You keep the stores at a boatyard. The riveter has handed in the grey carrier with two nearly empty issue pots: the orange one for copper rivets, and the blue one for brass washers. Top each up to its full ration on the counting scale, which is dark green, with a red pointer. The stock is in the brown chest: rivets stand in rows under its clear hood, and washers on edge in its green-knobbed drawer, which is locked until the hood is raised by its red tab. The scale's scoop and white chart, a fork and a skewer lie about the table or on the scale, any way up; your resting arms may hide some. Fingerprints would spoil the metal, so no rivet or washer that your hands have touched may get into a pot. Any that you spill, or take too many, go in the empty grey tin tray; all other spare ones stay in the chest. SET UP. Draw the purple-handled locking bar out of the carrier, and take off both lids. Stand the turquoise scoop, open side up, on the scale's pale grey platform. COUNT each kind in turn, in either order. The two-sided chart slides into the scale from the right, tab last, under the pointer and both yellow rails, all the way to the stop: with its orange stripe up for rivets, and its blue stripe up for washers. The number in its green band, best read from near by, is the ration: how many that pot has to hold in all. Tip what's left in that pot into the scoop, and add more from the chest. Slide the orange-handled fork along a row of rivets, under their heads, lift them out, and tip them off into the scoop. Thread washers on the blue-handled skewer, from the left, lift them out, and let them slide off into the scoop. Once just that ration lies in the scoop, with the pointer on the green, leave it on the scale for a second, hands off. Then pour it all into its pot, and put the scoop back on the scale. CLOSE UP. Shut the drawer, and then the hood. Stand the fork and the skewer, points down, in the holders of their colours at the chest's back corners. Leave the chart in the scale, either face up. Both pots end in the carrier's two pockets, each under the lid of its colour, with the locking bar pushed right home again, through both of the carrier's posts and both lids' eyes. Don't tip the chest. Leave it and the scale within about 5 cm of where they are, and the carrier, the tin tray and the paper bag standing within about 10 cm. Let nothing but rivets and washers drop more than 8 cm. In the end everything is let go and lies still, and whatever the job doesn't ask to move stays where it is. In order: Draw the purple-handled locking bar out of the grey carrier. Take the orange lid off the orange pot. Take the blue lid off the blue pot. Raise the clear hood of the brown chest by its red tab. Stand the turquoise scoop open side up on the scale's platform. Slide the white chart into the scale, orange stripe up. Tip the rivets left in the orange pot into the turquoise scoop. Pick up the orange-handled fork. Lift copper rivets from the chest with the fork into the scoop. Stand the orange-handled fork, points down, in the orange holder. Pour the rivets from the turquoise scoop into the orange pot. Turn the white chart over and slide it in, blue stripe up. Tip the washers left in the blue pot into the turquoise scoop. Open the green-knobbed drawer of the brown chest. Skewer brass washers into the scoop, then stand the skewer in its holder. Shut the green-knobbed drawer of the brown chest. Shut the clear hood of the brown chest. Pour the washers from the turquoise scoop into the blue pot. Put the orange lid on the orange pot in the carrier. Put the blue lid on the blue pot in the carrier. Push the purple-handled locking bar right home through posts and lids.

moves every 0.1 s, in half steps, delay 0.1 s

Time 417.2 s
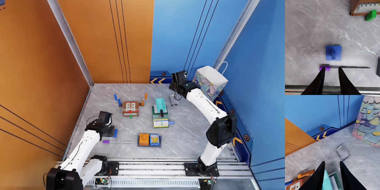C550 R559656403513564576591523465035 L443700333498594534600502499032

L505502503
hold
hold
hold
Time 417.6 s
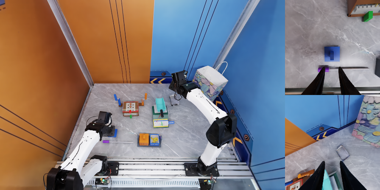C550 R559656403513564576591523465035 L444700333501594535600500498032

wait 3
L499520506
L499538515
L501556524
L501558535
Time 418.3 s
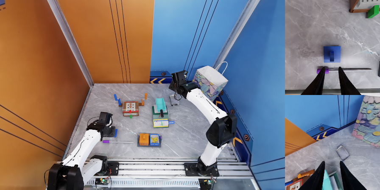C550 R559656403513564576591523465035 L444705333500595532600500498032

L502548538508500498500
L500538541512500500500
L501518535512498500500
L500504529512498500500
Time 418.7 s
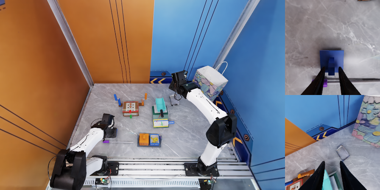C550 R559656403513564576591523465035 L444715335500595530600501498032

L500494520510500498500
L498494513506500499500
L499496506
L499496504
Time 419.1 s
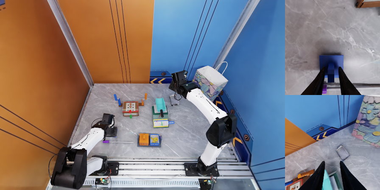C550 R559656403513564576591523465035 L444715338500594534600500498032

L499496504
L498498502
L498498502502500500468
L500498502502500500468
L500498502500500500487
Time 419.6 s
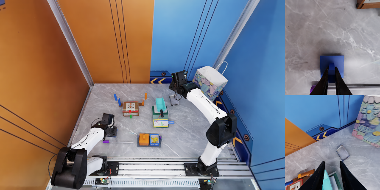C550 R559656403513564576591523465035 L444715338500594534600500498012

L500498502500500500489
L500498502500500500489
L500498502500500500489
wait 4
L502474502
L502450502
L522426498
